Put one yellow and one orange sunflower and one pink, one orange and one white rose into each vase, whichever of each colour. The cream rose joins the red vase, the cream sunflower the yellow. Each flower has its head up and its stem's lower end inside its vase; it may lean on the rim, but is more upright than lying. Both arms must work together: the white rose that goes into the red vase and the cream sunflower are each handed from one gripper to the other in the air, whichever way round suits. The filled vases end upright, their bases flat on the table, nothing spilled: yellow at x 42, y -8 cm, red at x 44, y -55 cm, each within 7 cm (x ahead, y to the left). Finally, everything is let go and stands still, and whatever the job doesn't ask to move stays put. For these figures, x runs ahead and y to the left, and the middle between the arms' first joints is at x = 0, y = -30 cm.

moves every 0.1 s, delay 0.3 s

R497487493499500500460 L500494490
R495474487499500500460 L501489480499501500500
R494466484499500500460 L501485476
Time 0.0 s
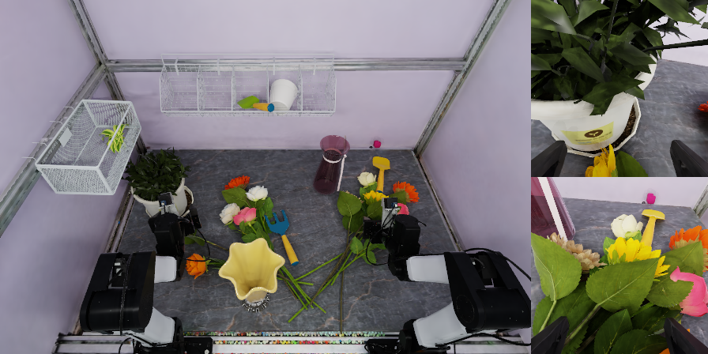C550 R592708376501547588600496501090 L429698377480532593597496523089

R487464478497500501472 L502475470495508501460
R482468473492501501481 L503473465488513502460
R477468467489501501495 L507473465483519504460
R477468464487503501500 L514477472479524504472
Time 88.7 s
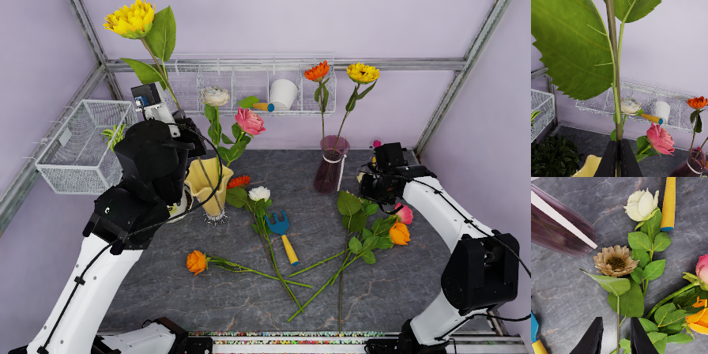C550 R579686384496588547595518474027 L458590363494502600598482506001

R512519486479510501500 L502462518519513507500
R513522488477511501500 L499472523518513506500
R511523485477510501500 L506483522516514506500
R509519481478509501500 L511489517514514505500
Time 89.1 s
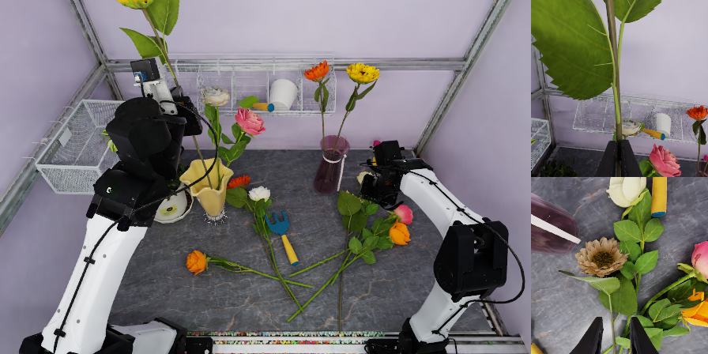C550 R582691383498594535593514466027 L456582371498494600599490501001

R506509482484507501500 L512482506514512503500
R504506484486506500500 L511478500514509501500
R504506484487505500500 L510477497514507500500
R504507486488505500500 L507481498513506500500
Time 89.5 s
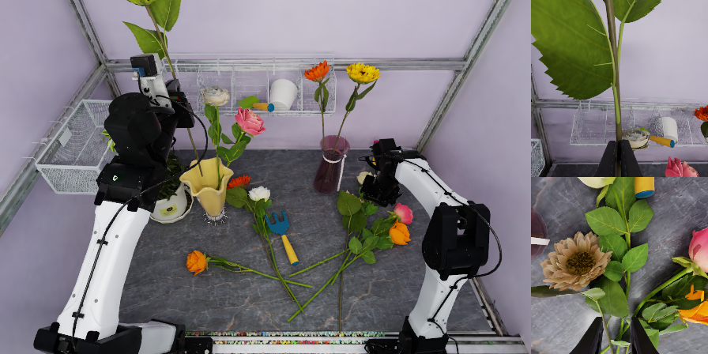C550 R585699384500598518589509456027 L454586381506490599600495493001

R504508485488505500500 L505482498512505500500
R504506485489505500500 L504480496512504500500
R503504487490504500500 L505479496512504500500
R503504488490504500500 L504480496511504500500
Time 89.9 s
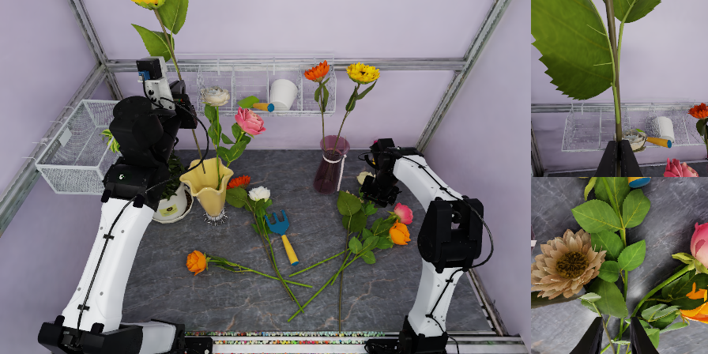C550 R586701384499599511588506452027 L455588384511487599599496488001

R503504487490504500500 L503481496511503500500
R503502487491504500500 L504479495510503500500
R502500486492503499500 L505478494510503500500
R502498487493502499500 L504476493510503500500
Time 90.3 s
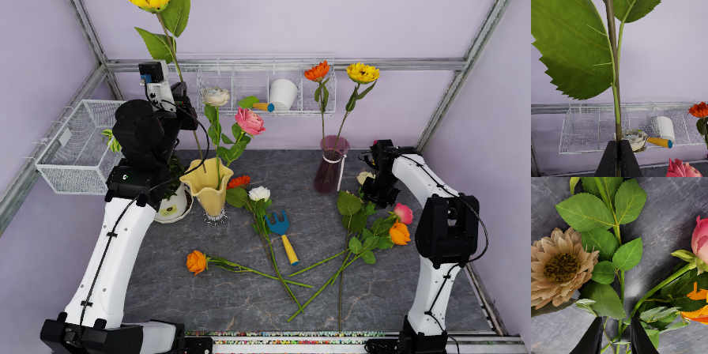C550 R586703383499600506586504450027 L455590385513486598599497487001

R502498488494502499500 L504476493510502500500
R501498488494502499500 L503477493509502500500
R501498488494502499500 L503478493509502500500
R501499489495501499500 L503480493508502500500
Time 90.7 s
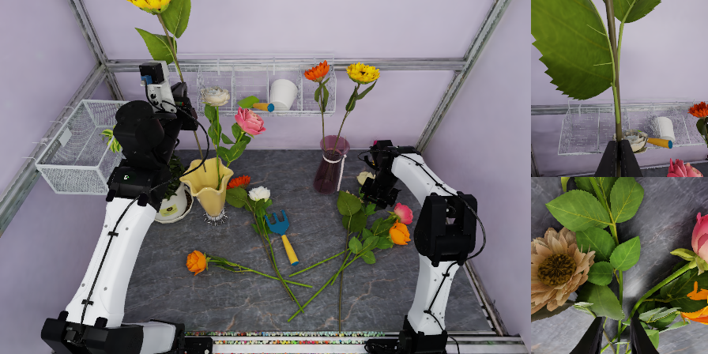C550 R586704383498600504586503449027 L455590386513485598599497486001

R501500491496501499500 L503483494507502500500
R501500494497500499500 L502487495505501500500
R501500497 L501491496
L500495497
